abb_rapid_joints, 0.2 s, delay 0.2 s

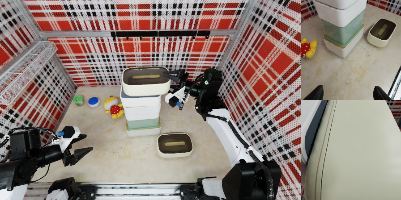R joints 5 81 71 10 -60 -90, 378 -130 409, 44 90 0, 0 -1 100, 70. L joints 12 35 50 -67 52 45, 159 202 265, 53 -68 -50, -79 -61 -1, 62. Camera -53 -65 795, 64 0 -77, -1 -100 -1
T_ROB_R: MoveAbsJ [4.7,81.4,70.7,9.9,-59.8,-90.0], vmax, fine, tool0;
T_ROB_R: g_MoveTo 70.5;
T_ROB_L: MoveAbsJ [12.2,34.6,50.1,-67.0,51.5,44.9], vmax, fine, tool0;
T_ROB_L: g_MoveTo 62.2;

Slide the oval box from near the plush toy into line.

T_ROB_R: MoveAbsJ [4.4,81.2,70.4,10.6,-60.1,-90.0], vmax, fine, tool0;
T_ROB_R: g_MoveTo 87.7;
T_ROB_L: g_MoveTo 62.7;
